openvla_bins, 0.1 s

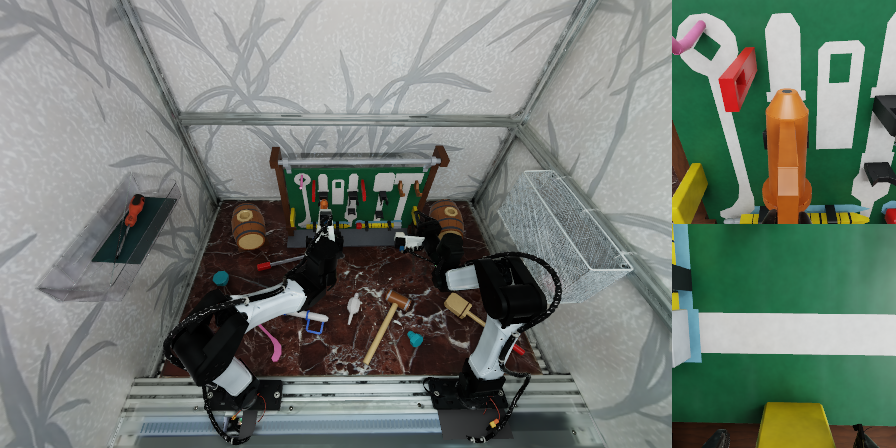R 278 -15 946, -29 -74 61, 1 -64 -77, 59. L -36 -2 812, -5 -73 68, 100 0 8, 7. Camera 883, 1 -64 -77

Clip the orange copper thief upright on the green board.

128 128 128 128 128 128 165 128 128 128 128 128 128 0
